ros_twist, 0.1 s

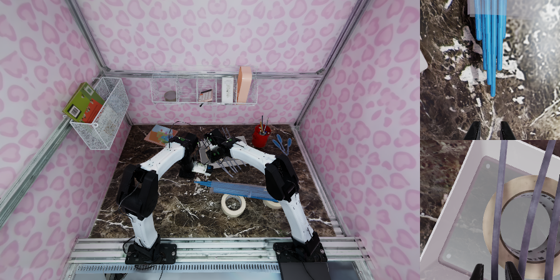R 447 46 76, 41 26 -87, 53 -85 0, 19. L 309 150 100, -3 -14 -99, -99 15 1, 19. Camera -104 70 871, 64 -1 -77, -1 -100 0

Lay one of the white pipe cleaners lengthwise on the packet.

right_twist: {linear: {x: -0.002, y: 0.002, z: -0.010}, angular: {x: 0.00, y: 0.00, z: 0.00}}
right_gripper: {position: 0.019}
left_twist: {linear: {x: 0.000, y: 0.000, z: 0.000}, angular: {x: 0.00, y: 0.00, z: 0.00}}
left_gripper: {position: 0.018}
